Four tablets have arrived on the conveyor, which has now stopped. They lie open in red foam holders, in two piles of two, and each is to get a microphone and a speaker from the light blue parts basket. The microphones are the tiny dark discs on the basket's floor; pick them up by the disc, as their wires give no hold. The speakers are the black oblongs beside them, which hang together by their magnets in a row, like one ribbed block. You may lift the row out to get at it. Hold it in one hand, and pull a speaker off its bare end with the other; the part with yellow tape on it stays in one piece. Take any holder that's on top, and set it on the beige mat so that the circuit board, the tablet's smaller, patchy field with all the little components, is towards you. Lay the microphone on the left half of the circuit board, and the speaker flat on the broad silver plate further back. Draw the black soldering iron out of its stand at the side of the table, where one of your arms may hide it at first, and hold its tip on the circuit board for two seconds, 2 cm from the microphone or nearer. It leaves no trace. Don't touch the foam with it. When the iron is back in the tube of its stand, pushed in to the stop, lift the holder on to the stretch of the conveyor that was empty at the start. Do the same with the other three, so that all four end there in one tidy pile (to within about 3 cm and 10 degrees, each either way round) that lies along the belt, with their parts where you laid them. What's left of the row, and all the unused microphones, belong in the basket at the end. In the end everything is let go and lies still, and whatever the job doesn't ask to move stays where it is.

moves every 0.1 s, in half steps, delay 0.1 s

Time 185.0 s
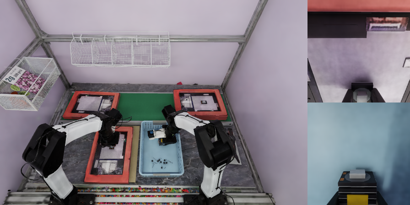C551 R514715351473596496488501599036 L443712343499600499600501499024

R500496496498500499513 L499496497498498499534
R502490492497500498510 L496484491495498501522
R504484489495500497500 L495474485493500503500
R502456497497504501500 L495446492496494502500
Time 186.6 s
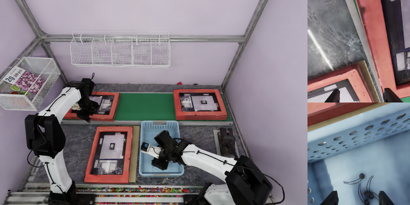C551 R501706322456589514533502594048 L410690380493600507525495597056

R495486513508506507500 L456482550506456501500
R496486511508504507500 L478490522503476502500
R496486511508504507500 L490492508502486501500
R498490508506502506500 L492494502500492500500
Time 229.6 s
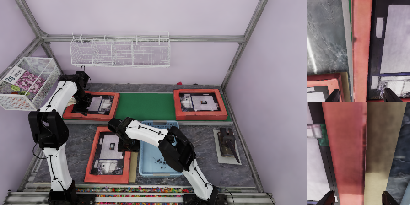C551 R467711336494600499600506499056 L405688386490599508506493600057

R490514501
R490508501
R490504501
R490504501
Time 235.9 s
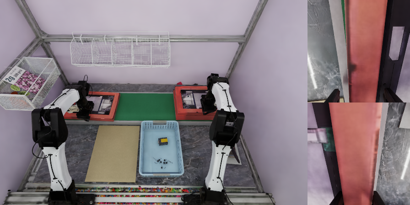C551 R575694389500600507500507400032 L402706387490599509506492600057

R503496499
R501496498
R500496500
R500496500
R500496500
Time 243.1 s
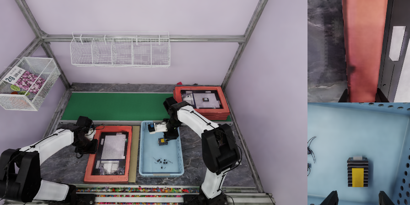C551 R515700351473596496488500599050 L419712335508599508600492500031

R491580518508500502500
R496574507503500499500
R499558502500502500500
R499530506
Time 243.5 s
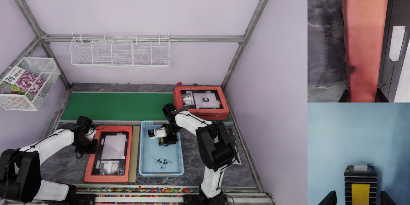C551 R515713350474596494487503599052 L419712335508599508600492499031

R499512509
R497504512
R499502509
R499502506
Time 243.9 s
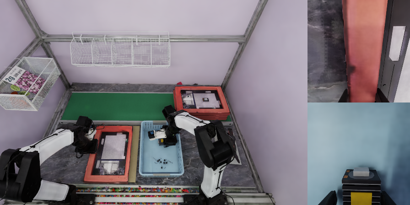C551 R515715350474596495487501599052 L419712336508599509600492499031

R499502506
R500502504 L498502492
L498502492
L498502492
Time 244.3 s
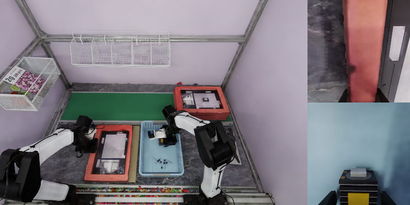C551 R515715351473596496487500599052 L419712336508599510600492498031

L498502492
L498502492
L498502492
L498502492
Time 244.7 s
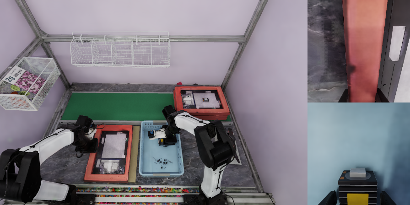C551 R514715351473596496488500599052 L419712336508599510600492499031

L498502492
L498502492
L500502493
L500502493
L500502493
L500502493
L500502493
L500502493
L500502493
L500502496
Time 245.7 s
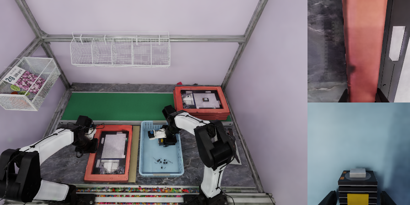C551 R514715351473596496488500599052 L419712336508599509600492499031

L499502497
hold
hold
R500500500500500500473 L496504488496500502515
R500500500500500500473 L489506479491500507515
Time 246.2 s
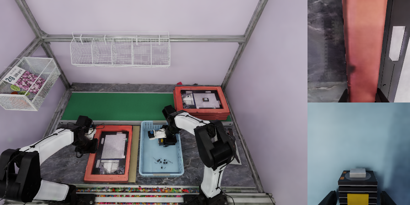C551 R514715351473596496488500599039 L419712336508599509600492499031

R500500500500500500486 L484500469488500509514
R500500500500500500490 L475494460483500513500
R500500500500500500490 L484466469488496509500
R500500500500500500490 L492438486495494504500
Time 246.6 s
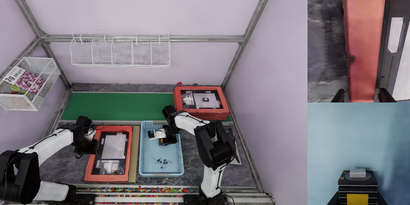C551 R514715351473596496488500599036 L419710333508600505600492500045

R502484489497494498490 L542422509513484478500
R504468481494490499490 L586422519525474454500
R492422470503470507490 L630426517535470430500
R479376469516450516490 L654424522541466415500
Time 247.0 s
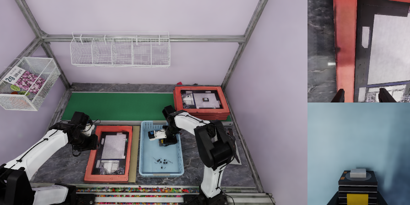C551 R516714348475597492485505599036 L429695336525594522596473506045

R464338467527434528490 L660418526548462405500
R452320464532426533490 L659402534554460397500
R453340462528428531490 L654386539559458391500
R457366463521434527490 L649368543562456385500
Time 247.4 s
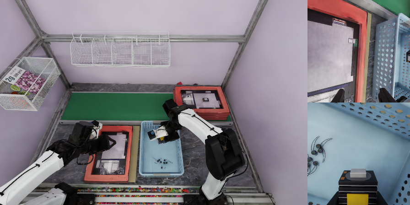C551 R510691346465594497456487589036 L455685334560565546572431503045

R466404475516454519490 L639370532556458387500
R472424488514470515490 L630368520554458386500
R482446491512482512490 L627410513542468411500
R487456495509488508490 L627448511532476431500
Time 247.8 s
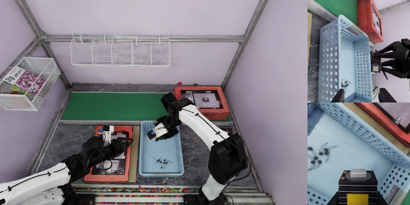C551 R506682344460592495443480580036 L476677333574533558544410495045

R491464495508492507490 L607466515523486453500
R490466497508492507490 L579472524516494470500
R489468498509494508490 L535438535515492474500
R489468498509494508490 L515436530513490478500
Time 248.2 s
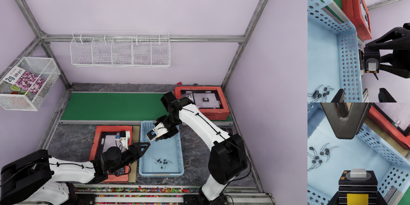C551 R506681344460592494441480578036 L495678332579517558529405489045

R491470499508496507490 L498468520510490487500
R494476499506498506490 L492488516506490494500
R497488498 L492492516505492496500
L491496515504492498500
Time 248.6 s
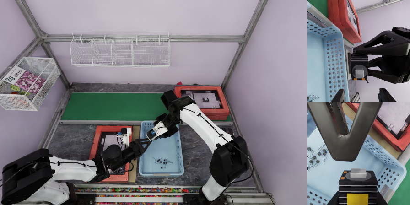C551 R505677344457590497441475577036 L496675333580512559524404487045

L492498514504492498500
R500504500 L494502510503494499500
R502504501 L497506505
R502504501 L496506502
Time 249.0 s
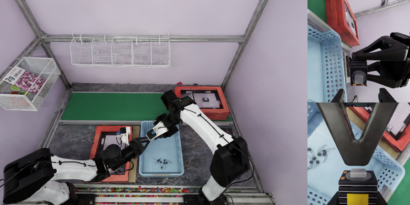C551 R505677343457590497441474576036 L495674334578510562523404486045

R502504501 L497504501
R502504501 L498506499
R502504501 L499506497
L499506497
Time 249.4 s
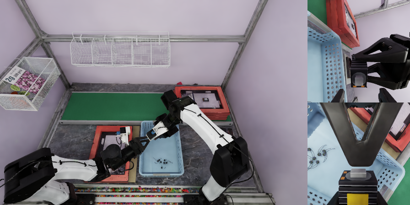C551 R505677343457590497441474576036 L495674335578509562523404486045

L499506497
L499506497
L499504497
hold
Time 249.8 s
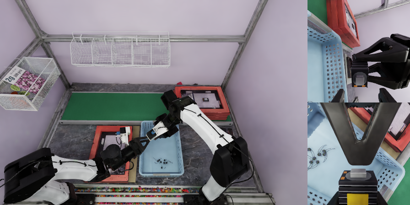C551 R505677343457590497441474576036 L495674335578510562524404486045

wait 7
L506502506
L512502512
L519504519499498502500
L524498526
L527488528
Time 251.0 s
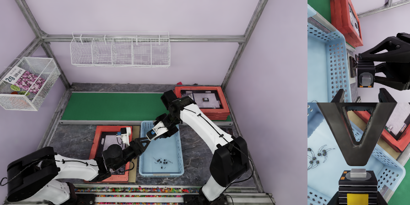C551 R505677343457590497441475577036 L496677336577513562526404487045

L526486527
L518488520
L512488514
L507486511
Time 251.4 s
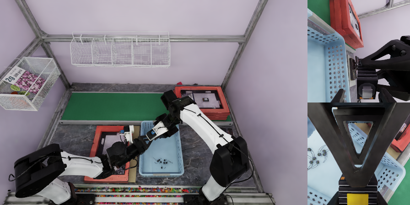C551 R505677343457590497441475577036 L499677338577513563526404488045

L507486511
L505488508
L503494502
hold
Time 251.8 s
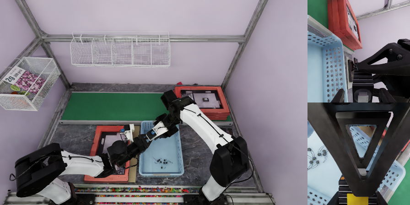C551 R505677343457590497441475577036 L499675339577511563525404487045

hold
L503496499500500500469
L503496499501500498469
L502496501500498500483
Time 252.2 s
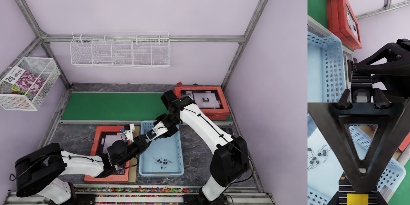C551 R505677343457590497441475577036 L499675339577511563525404487027

L502496501501498498491
L503496499501500498491
L503496499501500498491
R503500502 L501496498
R509500505500502500490 L500496500
R517500515500508500490 L500496500
R526500523502512501490 L500496500
R536510540501526498490 L490514482497504505490
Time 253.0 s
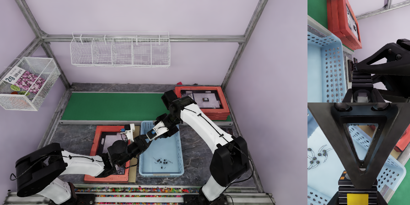C551 R505677344456590496442475578036 L500675340577511563525404487024

R546520556504536493490 L476534467492508514490
R545564564500554484490 L438566449479518539490
R531600558493564480490 L404590435467526562490
R514632539483566478490 L373610440450534587490
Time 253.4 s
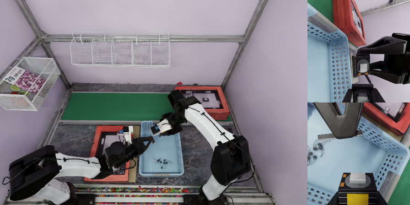C551 R512685349460592501459481589036 L494678335578522558534406490024

R509640536481564477490 L350642447437538609490
R506626529485554482490 L344648458430538621490
R503610525489544484490 L338628459429538623490
R501574517496526488490 L331600467430538621490
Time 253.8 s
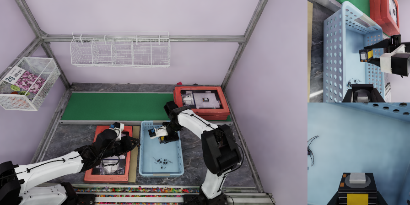C551 R514709349471596495482500598036 L475688337564563543570428502024

R499548509500512493490 L326584471432536622490
R498522508505504496490 L336582474433534616490
R498508508505502499490 L343578474437532609490
R498502511505502499490 L373576482450524587490
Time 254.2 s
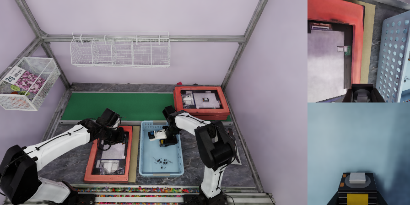C551 R515714349473596494487503599036 L459695344531593520594467505024

R499502509 L398568495462516568490
R500502507 L436562490476508539490
R499502506 L462554489486502520490
R500502504 L472542476488498512490
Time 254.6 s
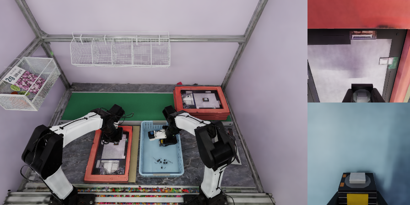C551 R514715350473596495487501599036 L449707347504600504600496499024

L472540469487498511490
L471532466486498512490
L471522466486498512490
L472516469488496512490
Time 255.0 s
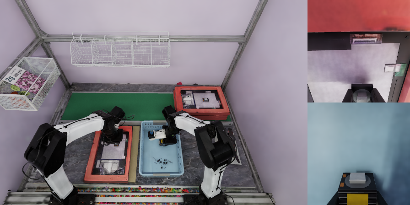C551 R514715350473596496488500599036 L449710347504600504600496499024

L474514470488496512490
L472514469488496512490
L472512469487496511490
L475510471488498509490
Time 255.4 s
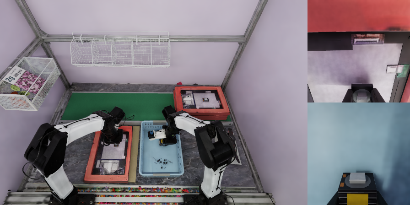C551 R514715350473596496488500599036 L448711346503600503600497499024

L482506480490498508490
L489504487494498506490
L493502491
L498502496
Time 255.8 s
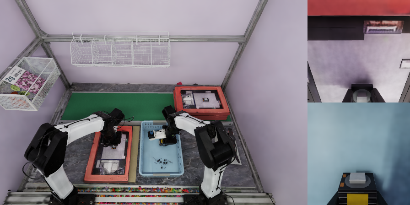C551 R514715350473596496488500599036 L446711344499600499600501500024

hold
hold
hold
R501498498498500499514 L501498498498500499525
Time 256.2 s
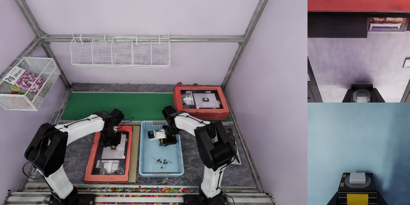C551 R514715350473596496488500599036 L445711343499600499600501500024

R502496497497500498513 L499496497498500499525
R504486489495500497510 L496486491497500501517
R507478485493500496500 L494478487495500501500
R503440495498506499500 L496446491497506501500
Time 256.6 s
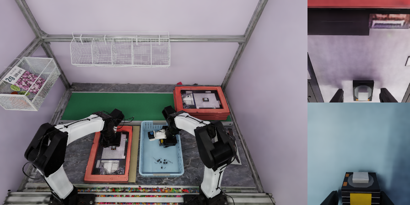C551 R515715348475597494487503599048 L444711342498600496600502500047

R500404507503510502500 L500416500502512497500
R495390516513540505500 L474392524515534490500
R492390516518566509500 L444384539523552486500
R497424493514598511500 L408388545526564488500
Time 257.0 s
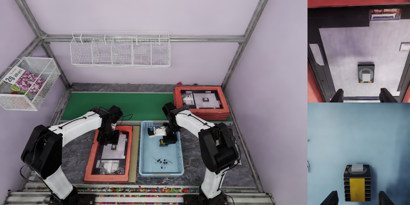C551 R514703350472596501501500600048 L440701344499600499600501492047

R502460478511618513500 L395392547526570488500
R510486464508632514500 L395402547524574487500
R511486469512640514500 L397408548523574486500
R511482474517644515500 L404410547524566487500
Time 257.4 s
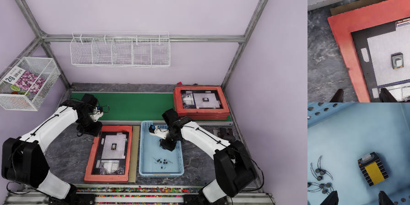C551 R515701339477596516553499585048 L419687352504600509595499468047

R513480475519646516500 L411408547529558487500
R516486473520642514500 L436424541525540489500
R521494468519640511500 L457442537521524492500
R512492468519624511500 L487468525513516494500
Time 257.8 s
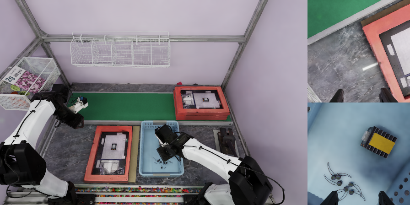C551 R515702329490594531592497539048 L403676358509598518589501455047

R507488469520610514500 L506482517509512493500
R504500481516572508500 L511484513509510493500
R504516493511538502500 L510482515510508495500
R509516505508520498500 L510480515510506495500
